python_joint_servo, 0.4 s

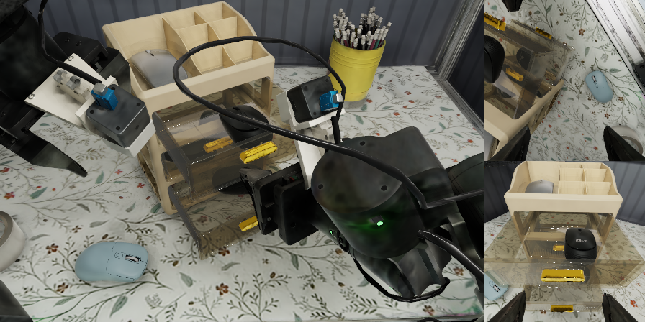R joints 89 62 38 -9 58 27, 144 -25 215, 84 44 -31, 47 -88 2, 72. L joints -41 65 84 -90 6 85, 140 163 264, 17 -29 -94, -77 56 -31, 70. Camera -133 30 497, 71 -3 -70, -4 -100 1
right.servo_j([1.550, 1.087, 0.672, -0.159, 1.007, 0.480])
right.gripper.move(0.072)
left.servo_j([-0.715, 1.129, 1.464, -1.574, 0.100, 1.488])
left.gripper.move(0.070)

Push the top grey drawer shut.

right.servo_j([1.350, 1.222, 0.703, 0.090, 0.792, 0.288])
left.gripper.move(0.069)
